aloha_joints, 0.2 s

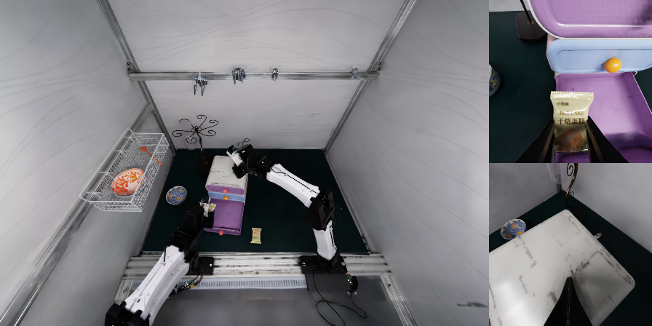R joints 46 120 116 -39 0 0, 403 106 240, 51 52 -68, 71 -70 0, 0. L joints -20 32 15 -23 -5 -6, 225 239 101, 74 -18 -64, -21 -98 3, 37. Camera -111 63 903, 64 -1 -77, -1 -100 0
[-0.353, 0.559, 0.266, -0.400, -0.088, -0.106, 0.42, 0.795, 2.087, 2.019, -0.682, -0.001, -0.003, 0.00]

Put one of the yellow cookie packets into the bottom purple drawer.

[-0.541, 0.930, 0.450, -0.532, -0.191, -0.374, 0.37, 0.798, 2.101, 2.017, -0.684, 0.002, -0.001, 0.00]
